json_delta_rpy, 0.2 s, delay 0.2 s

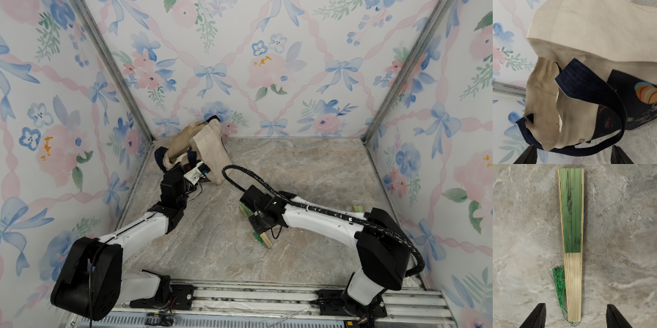R 233 -21 95, 27 14 -95, 54 -84 3, 47. L 397 277 187, 94 17 -30, -19 -48 -86, 59. Camera -94 2 850, 62 4 -78, 3 -100 -3

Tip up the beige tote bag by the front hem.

{"right": {"position": {"x": 0.5, "y": 0.2, "z": -0.7}, "rotation": {"roll": 0.0, "pitch": 0.1, "yaw": -0.1}}, "left": {"position": {"x": 0.2, "y": -0.2, "z": 0.3}, "rotation": {"roll": -0.2, "pitch": 0.1, "yaw": 0.0}, "grip": 0.65}}
